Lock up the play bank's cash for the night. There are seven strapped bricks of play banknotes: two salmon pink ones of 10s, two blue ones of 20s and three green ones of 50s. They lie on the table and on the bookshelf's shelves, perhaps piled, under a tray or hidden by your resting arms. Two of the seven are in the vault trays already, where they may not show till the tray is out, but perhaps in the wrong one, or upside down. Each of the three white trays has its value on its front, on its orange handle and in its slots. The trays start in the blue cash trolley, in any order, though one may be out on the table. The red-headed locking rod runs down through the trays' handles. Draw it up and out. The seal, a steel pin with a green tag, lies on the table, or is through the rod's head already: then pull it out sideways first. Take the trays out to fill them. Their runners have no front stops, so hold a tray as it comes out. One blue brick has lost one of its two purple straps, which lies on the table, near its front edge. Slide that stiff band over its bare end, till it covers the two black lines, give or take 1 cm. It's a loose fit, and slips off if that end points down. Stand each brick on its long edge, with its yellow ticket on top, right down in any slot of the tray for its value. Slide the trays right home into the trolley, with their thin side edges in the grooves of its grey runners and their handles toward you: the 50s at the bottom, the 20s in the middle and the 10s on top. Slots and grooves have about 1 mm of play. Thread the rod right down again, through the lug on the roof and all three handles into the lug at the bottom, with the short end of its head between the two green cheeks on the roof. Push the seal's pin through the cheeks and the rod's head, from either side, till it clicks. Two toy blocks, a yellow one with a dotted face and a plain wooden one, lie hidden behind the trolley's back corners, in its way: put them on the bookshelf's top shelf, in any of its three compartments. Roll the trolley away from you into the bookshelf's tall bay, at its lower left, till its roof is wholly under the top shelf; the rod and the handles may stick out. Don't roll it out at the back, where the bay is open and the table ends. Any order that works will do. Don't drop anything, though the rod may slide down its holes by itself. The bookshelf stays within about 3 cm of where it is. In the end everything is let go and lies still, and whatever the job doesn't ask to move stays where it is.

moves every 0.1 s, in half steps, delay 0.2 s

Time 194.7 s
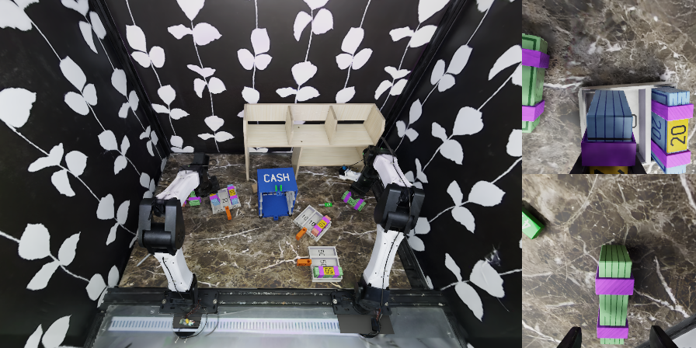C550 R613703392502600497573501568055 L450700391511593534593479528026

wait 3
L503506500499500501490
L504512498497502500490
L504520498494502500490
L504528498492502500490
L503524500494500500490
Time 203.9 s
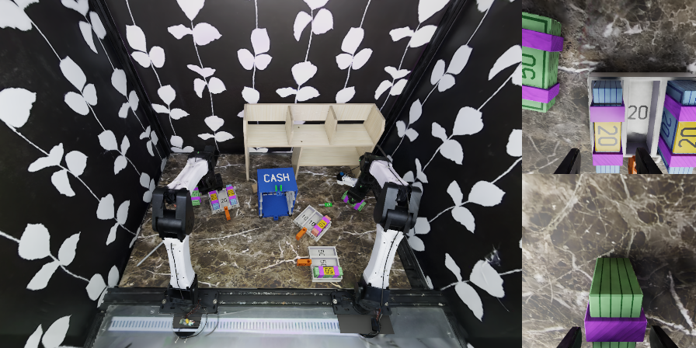C550 R614713392503600497574500567046 L451700390497599512594499533044

R500500500500500500485 L500506500
R500498500501500501485 L499506499
R500500500501500501485 L500506500
L500506500
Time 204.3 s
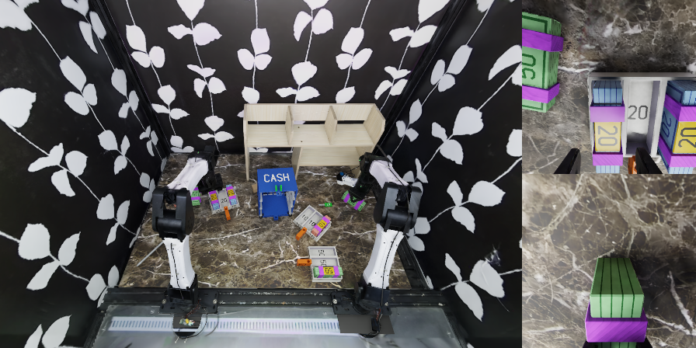C550 R614713392503600497574500567026 L451700390497599512594499533044

L500504500
L500504500
L500504500
L500504500
L499504499
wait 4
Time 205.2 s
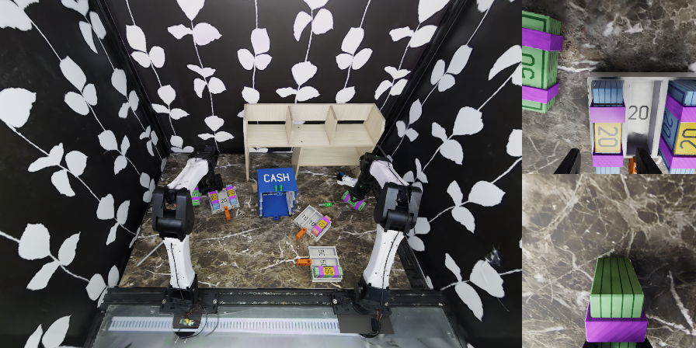C550 R614712392502600497574500567026 L451701390497599512594499534044

R491472492499502504490 L528488493504506487512
R482446484495502509490 L557476487509512473512
R481442483496502510490 L557474487510514471507
R458428481500506521490 L569448484515516465500
R438420485507510531490 L574426483522518461500
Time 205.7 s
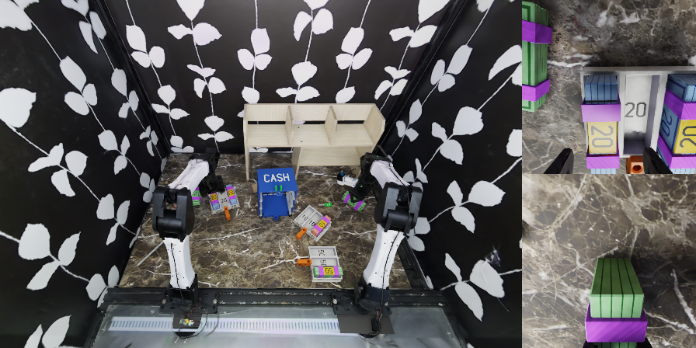C550 R614712391501600496574502567026 L452702389499599511594497533055

R436416488510510531490 L570424482522518463500
R425404481515512537490 L578420473522522458500
R415404469514514545490 L585420469524526452500
R406404458511516553490 L592416461526528448500
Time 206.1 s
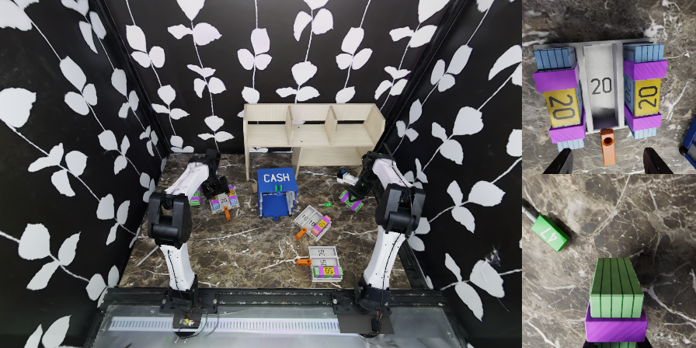C550 R607706388488599496576512564026 L462697385517597515594479526056

R403402458510518558490 L596410463527530443500
R404400460511520559490 L597404467531530442500
R404400460510520560490 L596404468531530442500
R403398461512520562490 L595406467531530442500
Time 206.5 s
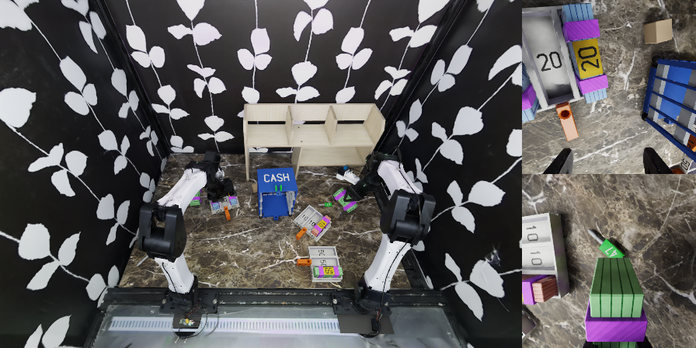C550 R598697382468595501577525559026 L472691378537591518590461517056

R405396465513520563490 L593402468532532440500
R405396468514520562490 L589400470532530440500
R409394472516520563490 L588396469532530437500
R410392475517520561490 L588392469532530437500
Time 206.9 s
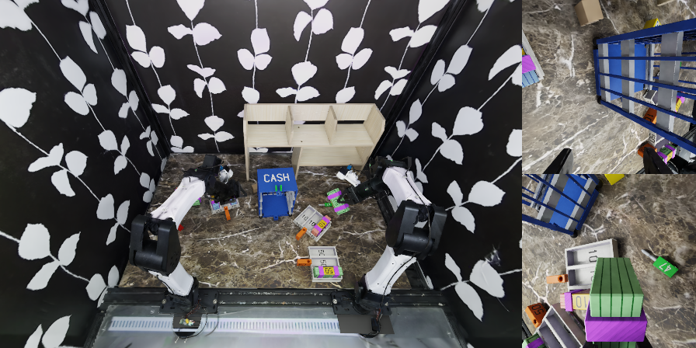C550 R585686373442581508572547551026 L485682372562576520577436500056

R410390478516518563490 L586388467534530439500
R411388479516518563490 L585384466535528437500
R410386480517516564490 L582380466535528437500
R415390480519516560490 L577376462538528437500
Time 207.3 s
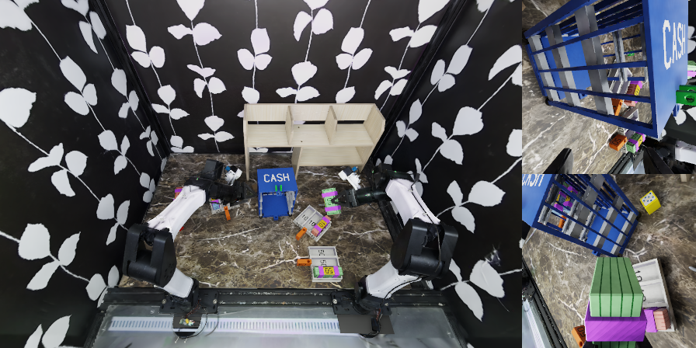C550 R575676367425563519564563544026 L496674367581556518558420487056

R421390483520516556490 L576372461538530437500
R430390485521512551490 L570374455539530436500
R436388485521508549490 L566374454541530437500
R443388486522508547490 L557378452541528440500
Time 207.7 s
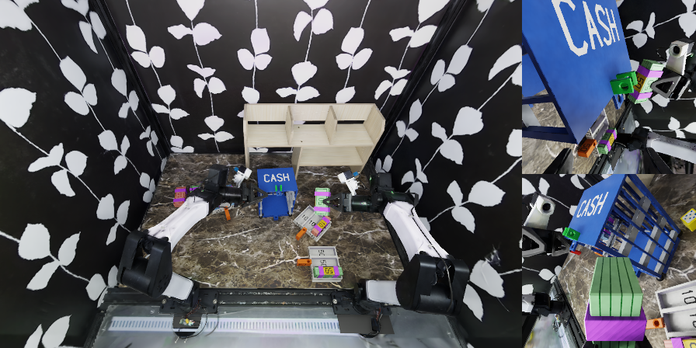C550 R564668360414542530551576539026 L507666361594532513534410474056

R445390486522508544490 L551378449541526443500
R450386484524514546490 L547386448540526444500
R453380487526520545490 L544398445535526446500
R458398487526518537490 L535424456528522458500
